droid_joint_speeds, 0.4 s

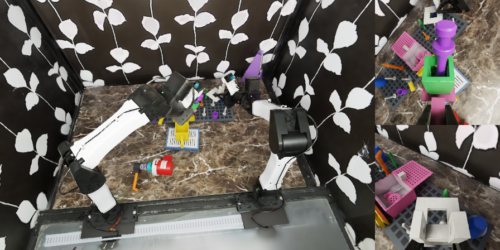R joints -2 102 62 8 -34 -19, 485 -214 151, 70 55 -46, 61 -79 -2, 31. L joints -54 99 110 -65 -13 6, 287 -19 298, 50 -34 -79, -76 -61 -22, 13. Camera -160 3 880, 55 -4 -84, -9 -100 -1

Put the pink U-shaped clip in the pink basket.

[0.01, 0.11, 0.03, 0.07, 0.02, -0.03, 1.00, 0.00, 0.00, 0.00, 0.00, 0.00, 0.00, 1.00]
